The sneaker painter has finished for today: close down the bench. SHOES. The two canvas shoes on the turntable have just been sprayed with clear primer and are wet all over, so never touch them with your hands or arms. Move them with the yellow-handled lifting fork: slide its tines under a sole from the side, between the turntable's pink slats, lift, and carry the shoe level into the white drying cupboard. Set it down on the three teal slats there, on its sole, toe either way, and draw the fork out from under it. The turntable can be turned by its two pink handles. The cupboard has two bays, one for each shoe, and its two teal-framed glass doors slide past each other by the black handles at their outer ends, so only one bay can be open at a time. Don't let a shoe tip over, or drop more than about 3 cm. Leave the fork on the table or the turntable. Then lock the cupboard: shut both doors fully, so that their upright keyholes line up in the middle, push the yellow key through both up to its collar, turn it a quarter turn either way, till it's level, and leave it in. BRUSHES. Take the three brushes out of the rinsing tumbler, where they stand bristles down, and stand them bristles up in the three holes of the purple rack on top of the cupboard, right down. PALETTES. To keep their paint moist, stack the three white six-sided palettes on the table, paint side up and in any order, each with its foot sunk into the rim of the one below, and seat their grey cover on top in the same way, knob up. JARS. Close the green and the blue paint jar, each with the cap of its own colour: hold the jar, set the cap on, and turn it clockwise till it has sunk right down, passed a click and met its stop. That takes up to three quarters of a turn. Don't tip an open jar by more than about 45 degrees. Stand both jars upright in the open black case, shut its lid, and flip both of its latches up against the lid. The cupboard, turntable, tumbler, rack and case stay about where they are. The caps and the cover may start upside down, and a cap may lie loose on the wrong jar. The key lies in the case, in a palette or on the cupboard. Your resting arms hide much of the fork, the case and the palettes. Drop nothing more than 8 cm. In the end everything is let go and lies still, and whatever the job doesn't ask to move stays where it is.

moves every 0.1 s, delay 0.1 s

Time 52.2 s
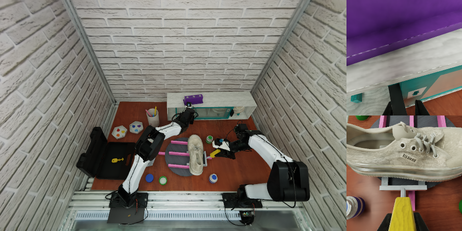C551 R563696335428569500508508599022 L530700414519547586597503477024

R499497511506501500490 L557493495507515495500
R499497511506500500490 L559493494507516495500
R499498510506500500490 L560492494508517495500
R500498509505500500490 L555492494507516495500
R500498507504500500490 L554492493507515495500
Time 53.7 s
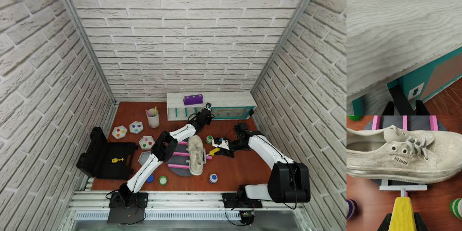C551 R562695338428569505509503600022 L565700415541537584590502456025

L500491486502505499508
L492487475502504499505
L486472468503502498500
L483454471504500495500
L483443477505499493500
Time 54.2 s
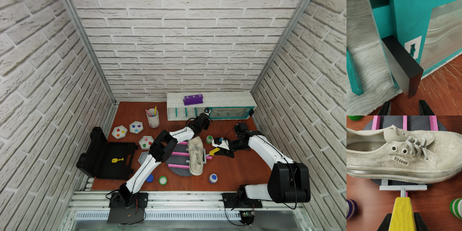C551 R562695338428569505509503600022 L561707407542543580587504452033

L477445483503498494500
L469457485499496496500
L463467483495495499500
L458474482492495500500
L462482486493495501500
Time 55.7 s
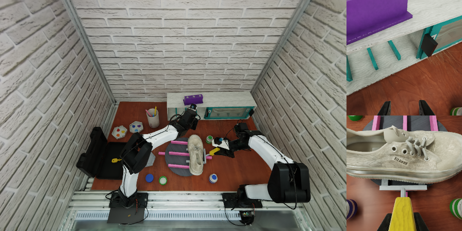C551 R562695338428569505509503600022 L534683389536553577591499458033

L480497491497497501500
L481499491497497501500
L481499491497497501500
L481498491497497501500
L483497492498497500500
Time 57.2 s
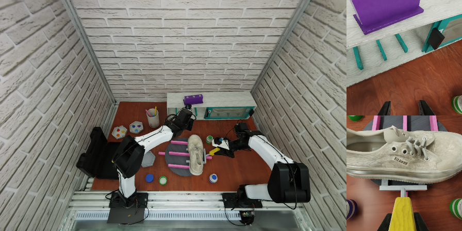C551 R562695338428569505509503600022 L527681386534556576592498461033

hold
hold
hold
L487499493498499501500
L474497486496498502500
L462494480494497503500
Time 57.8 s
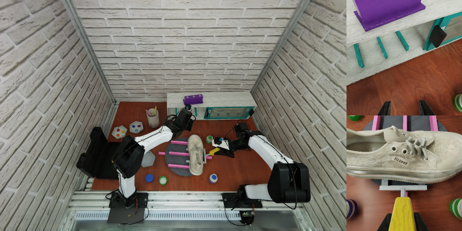C551 R562695338428569505509503600022 L525683384532558575592498462033

L471491485496498501500
L473493484495498501500
L472501480493499502500
L465505476491498503500
L473503481493499502500
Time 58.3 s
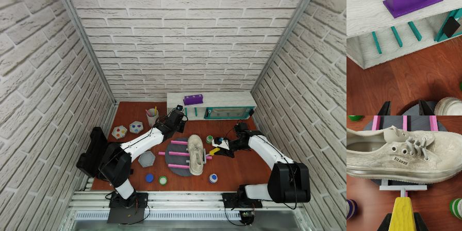C551 R562695338428569505509503600022 L511679378526562574594499467033

L474500481493499501500
L473502479492499502500
L465505475490499503500
L474504480492500502500
L474504479492500502500
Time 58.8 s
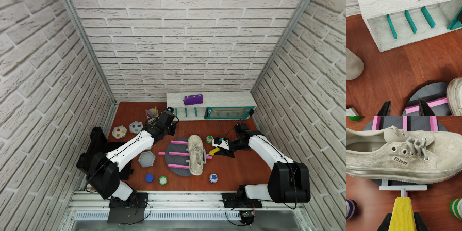C551 R562695338428569505509503600022 L497677371521568571596500472033

L473506477491500502500
L466507474490499503500
L475505479492500502500
L475505479492501503500
L473507477491501503500
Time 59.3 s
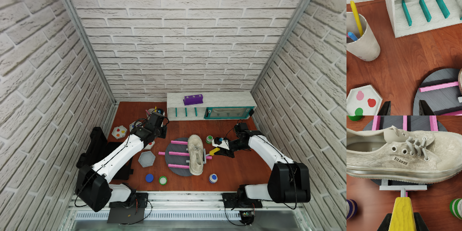C551 R562695338428569505509503600022 L484676364516572567597499477033

L465509474490501504500
L475506478492501503500
L476506477491502503500
L474507476490502503500
L468508475490501503500
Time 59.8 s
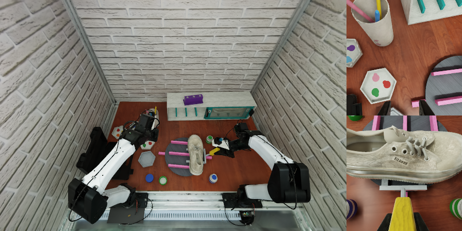C551 R562695338428569505509503600022 L472676357512577562598501481033

L476507478491502502500
L482507479492503502500
L486508482492504502500
L486508483492503501500
L488507485493503501500
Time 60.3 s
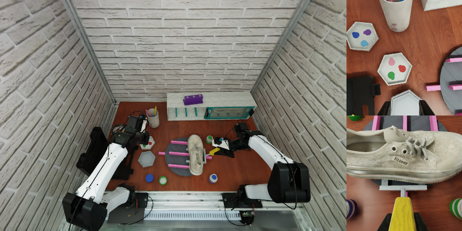C551 R562695338428569505509503600022 L460676351506581558599503485033

L492506487494504500500
L495506489494504500500
L496505490495504500500
L497505491495503500500
L497504492496503500500
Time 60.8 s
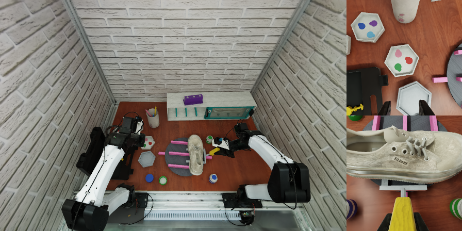C551 R562695338428569505509503600022 L455677347505584554599504486033

L497504492496503499500
L499503493496503499500
L501503495497503499500
L504503496497504499500
L504503497498503499500
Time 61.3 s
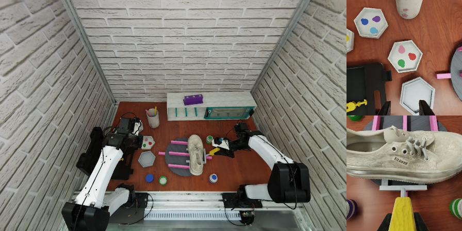C551 R562695338428569505509503600022 L452677346504585553599504486033

L504503498498503499500
L504502498498503499500
L504503498498503499500
L503502499
L502502500
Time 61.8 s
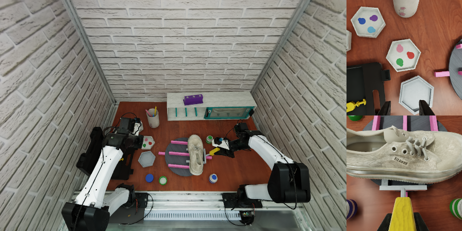C551 R562695338428569505509503600022 L453678345506585552599503484033

hold
hold
hold
hold
hold
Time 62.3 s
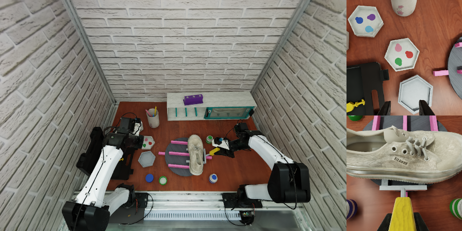C551 R562695338428569505509503600022 L453678345506586551598503483033

hold
R500495500
R499489500
R499484500
R499482499500500501490
R499480498
R497474499500500503490
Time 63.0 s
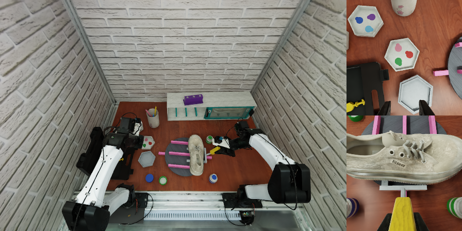C551 R563692338430571504509503600022 L453678345506586551598503483033

R496468500501500504490
R495464500502500505490
R494463500502501506490
R492465500501503506490
R488473504501508506490
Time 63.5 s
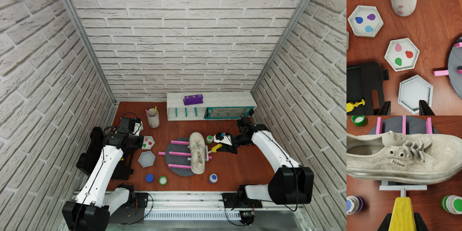C551 R563683338431572504509503600022 L453678345506586551598503483033

R483479509501512506490
R479484515501518505490
R476488523502523505490
R476492528503527505490
R477492533504529505490
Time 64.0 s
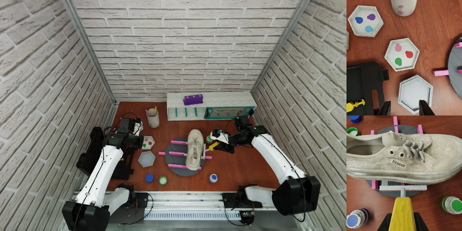C551 R558680338433573512524506597022 L453678345506586551598503483033

R478489538506531505490
R477485543508532506490
R477482546511532506490
R477480548513532506490
R478478550514533506490
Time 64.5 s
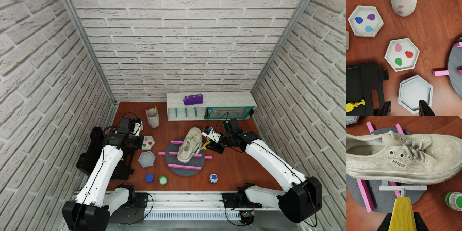C551 R550683341443577528553509584022 L453678345506586551598503483033

R477478552515534507490
R477479554515534507490
R477477555516535507490
R477473557518535507490
R478472558519536507490
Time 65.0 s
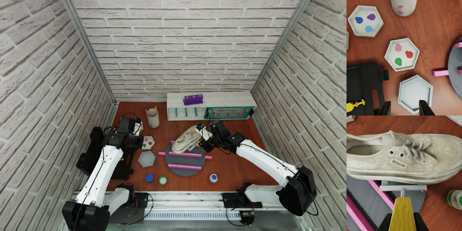C551 R542686346457580542577507564022 L453678345506586551598503483033

R479472558519537507490
R480472558519537507490
R482472556519535507490
R486473553519533507490
R490472548519529506490
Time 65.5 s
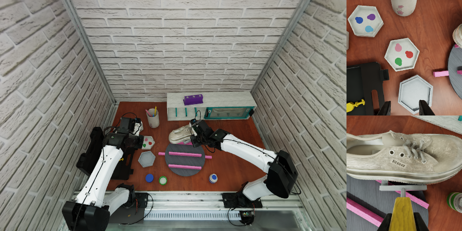C551 R534689355476581554593502537022 L453678345506586551598503483033

R494470542519523506490
R496469539519520505490
R496468537519519505490
R494468538519518505490
R494469538519518505490
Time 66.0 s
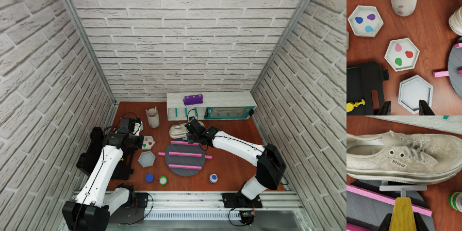C551 R531690360487580558598501520022 L453678345506586551598503483033

R495470537518518504490
R496470536518518503490
R498470534518515503490
R500470530519512503490
R502469528518511503490
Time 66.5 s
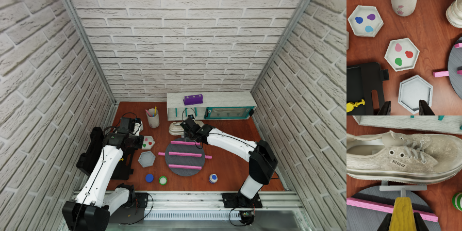C551 R529691363493580560599502510022 L453678345506586551598503483033

R501469528518510502490
R501469528518509502490
R500469529519509502490
R500471528518508502490
R500475525516507502490
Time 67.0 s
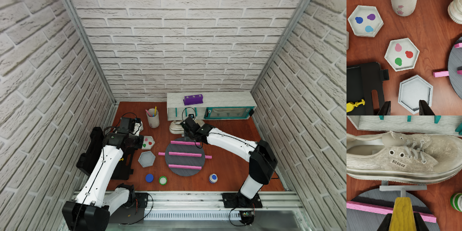C551 R529689364494578562600501507022 L453678345506586551598503483033

R500479520514506502490
R501484516511505502490
R501489511508504501490
R501492507505502501490
R501496504503501500490
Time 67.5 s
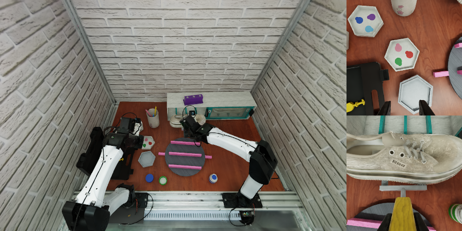C551 R529684369497571571600502502022 L453678345506586551598503483033

R500498501
hold
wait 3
R500508502
R500516505
R500521511
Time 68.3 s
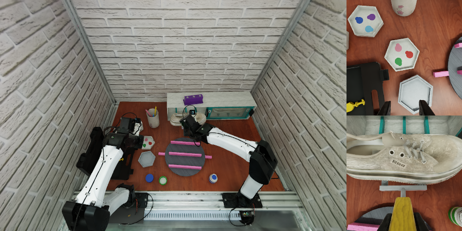C551 R529683370497568573600503501022 L453678345506586551598503483033

R501528515
R502527523497499498490
R504523530497499498490
R502515535497499500490
R496505538499498502490
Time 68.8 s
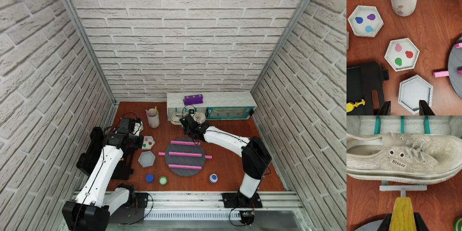C551 R530690378500569573600500500022 L453678345506586551598503483033

R491498539500496503490
R491498539500496503490
R493501538499496503490
R495506537498496502490
R496509531497496501490
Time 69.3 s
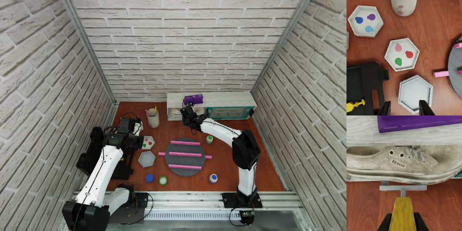C551 R529689394500567574600502499022 L453678345506586551598503483033

R495509527496496501490
R495509520496495501490
R496509517495495501490
R497509509495495501490
R497508504495496502490
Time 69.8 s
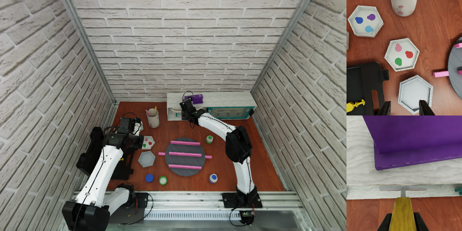C551 R528690404500566575600501499022 L454678345506586551598503483033

R497508499496496502490
R496507499496496502490
R496511499496496502490
R496514499496496502490
R497517499497497502490
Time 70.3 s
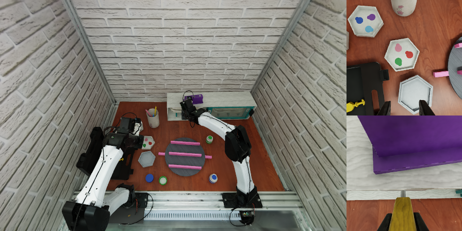C551 R528690405499567574600501500022 L454678345506586551598503483033

R498519500497498501490
R498520500497498501490
R498521500497498501490
R498521499497498502490
R498521499498498502490
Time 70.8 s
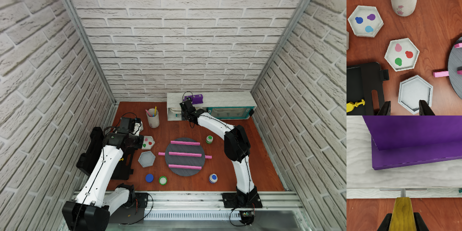C551 R528693405499568573600501501022 L454678345506586551598503483033

R498518499498498502490
R498515500498498502490
R498513500498498502490
R498513500498498502490
R499513500498498502490
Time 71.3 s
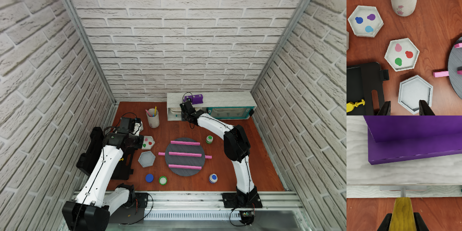C551 R528695405498568573600501501022 L454678345506586551598503483033

R499513500498498502490
R499512499
R499510498
R500510497
R500509497497499499490
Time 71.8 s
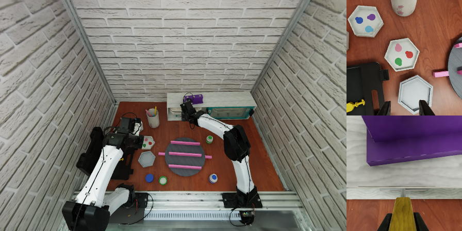C551 R527696406496568574600504502022 L454678345506586551598503483033

R500509496497499499490
R501508496497499499490
R501508496497499499490
R501508496497499499490
R501508496497499499490
R501507496497500498490
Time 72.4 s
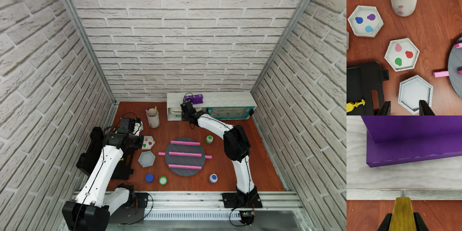C551 R527696406495567574600504502022 L454678345506586551598503483033

R501507496497500498490
R502506496497500498490
R502504496
R502502496
R502501497
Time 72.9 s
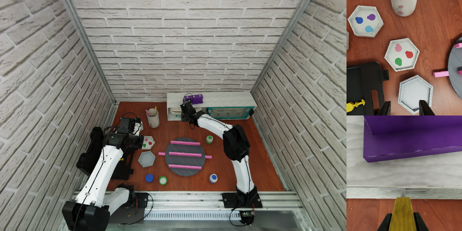C551 R527697405495568573600504503022 L454678345506586551598503483033

R501500498
hold
hold
R500497501
R499497502
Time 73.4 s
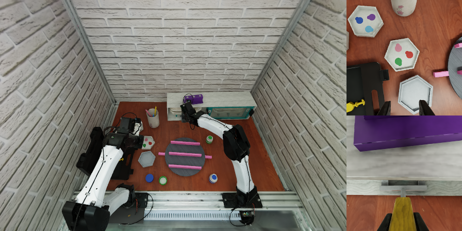C551 R528698404496570571600502503022 L454678345506586551598503483033

R499497502
R499497502
R500497502
R500498501
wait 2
R500499491
R501499481
R503499472
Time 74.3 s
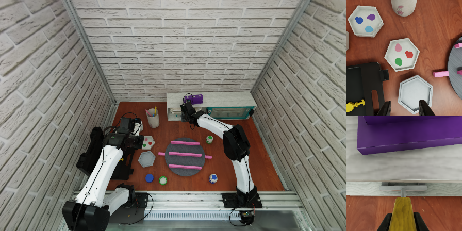C551 R528699404496570571600503502022 L454678345506586551598503483033

R502494464
R502493461
R501493461
R502493463
R503493463
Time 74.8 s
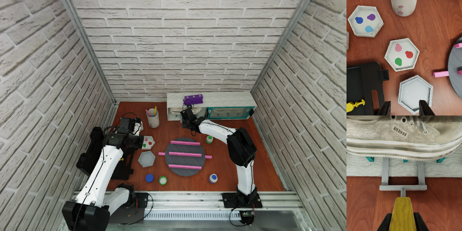C551 R528699393497570571600502503022 L454678345506586551598503483033

R503493464
R504493465
R504492467
R505492468
R505492471
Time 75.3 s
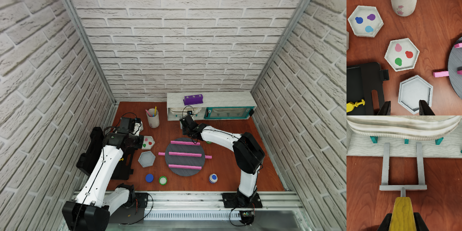C551 R528699380496571571600502504022 L454678345506586551598503483033

R505492472502502501490
R505492481502502501490 L513502507502501499500
R506492488502502501490 L526504514504502498500
R506492494502503501490 L526504515504501498500
R507493495502503500490 L527506518505500498500
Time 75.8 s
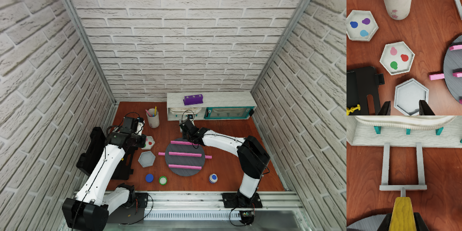C551 R528699373495570571600503504022 L459678347509585552598502479033

R507493495 L528507520506499498500
R506494495 L533509523507499498500
R505494495 L524509516505499498500
R503488496 L523508517506498498500
R502482496 L526507519507498498500
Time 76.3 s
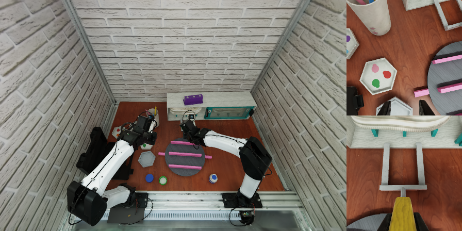C551 R529697373497569572600503502022 L472680354514581557597500475033

R501477497 L533509523507499498500
R499480500 L524510517505499499500
R500480500 L523507519506498498500
R503482498 L527504520508499498500
R506482496 L534506524508500498500
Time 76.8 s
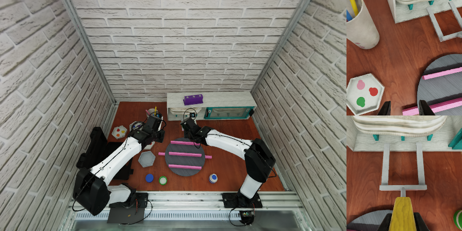C551 R530691371497569572600502501022 L483682360517577562597500474033

R504484498 L526504518506500498500
R508486496 L525500521508499497500
R514489494 L530494523510499496500
R520490491 L538496527511500496500
R529493486 L542499528510501496500
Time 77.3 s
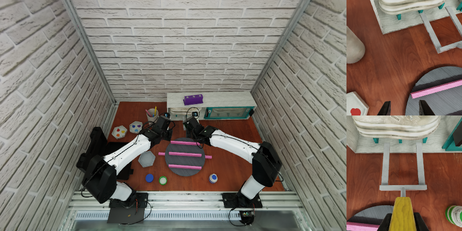C551 R533686368496568573600504501022 L495686367520573565596500471033

R535495485498500499490 L540499529511500496500
R538496484497500498490 L540497529511500496500
R538496485497500499490 L541495528511500495500
R538498485497499499490 L541495528511501495500
R539501486496499499490 L540497528511501495500
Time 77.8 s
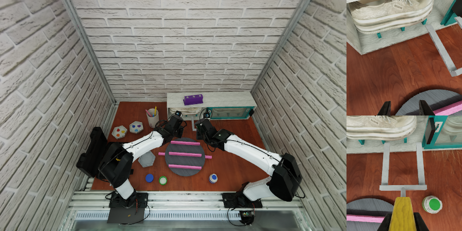C551 R548680362499567574600504497022 L511689376525566571594500467033

R540503488496498499490 L541498528511501496500
R539505490496497499490 L541499527511501496500
R539506491496497499490 L542498526511501496500
R537507492496496499490 L541498526511502497500
R536508494496496499490 L541498526511502497500
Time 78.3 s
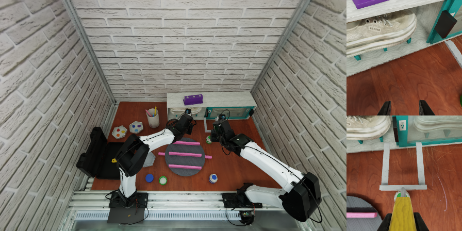C551 R567679358503567574600504492022 L528691386531558576593498463033

R535510494496495499490 L541499525511502497500
R534512495497495500490 L541501524510502497500
R534512496497494500490 L541502524510502498500
R532511498498494501490 L540502524510502498500
R531510500499493501490 L536502521509502498500
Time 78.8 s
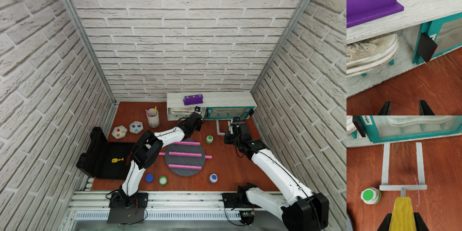C551 R587681354508569572599502487022 L545693395536548580591498460033

R529511502500492502490 L533503519508502498500
R529511503501492502490 L531503517508502499500
R529510505502492502490 L526503515507501499500
R528509506503491502490 L521504511506501500500
R529508507504491502490 L517504509505501500500
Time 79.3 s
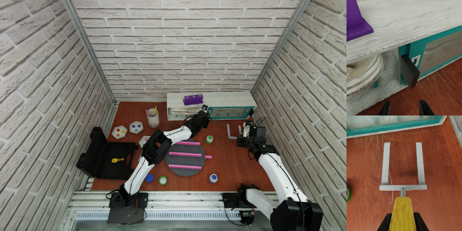C551 R605687351512572569598501482022 L557693403540540582590499457033

R529510508504491501490 L512503506504500500500
R528512509503491501490 L507503504
R524511509503491502490 L504503501
R517508510504491502490 L503503501
R513505510505491502490 L503503501
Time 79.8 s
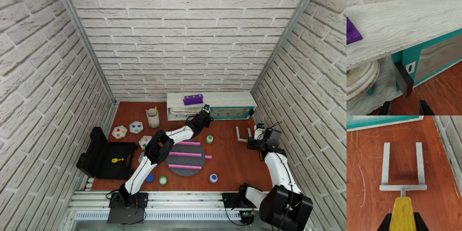C551 R621691350513572568598501480022 L560693405541538583590500456033

R510504510505491502490 L503503500
R510505509504492502490 L501503500
R507505509504492502490
R505503509504493502490
R504501510504493502490
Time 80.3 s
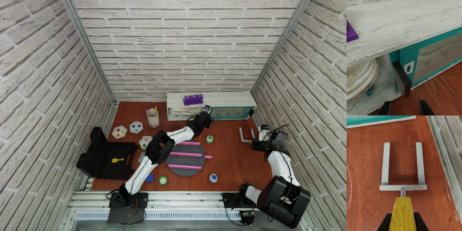C551 R627694349512572569598501481022 L561694405541537584590501456033

R504501509504493502490
R504502509504494503490
R505500509504494502490
R502499510505494502490
R500498511505494502490
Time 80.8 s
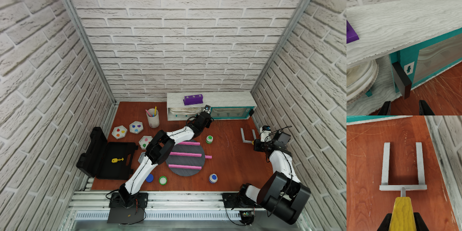C551 R630695349512572568598501482022 L561694405540536584590501456033

R498497511505494502490
R497498510504494503490
R497498509504495503490
R497498509504495503490
R498497508504495502490
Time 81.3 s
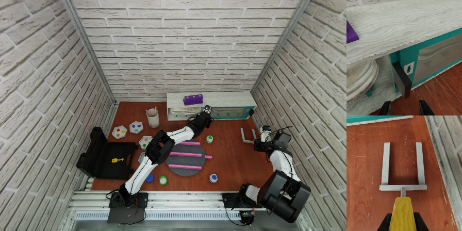C551 R631696350511571569599501483022 L561694405540536584590501456033

R498495507503496501490
R498495505503497501490
R499495504
R500496503
R501498501
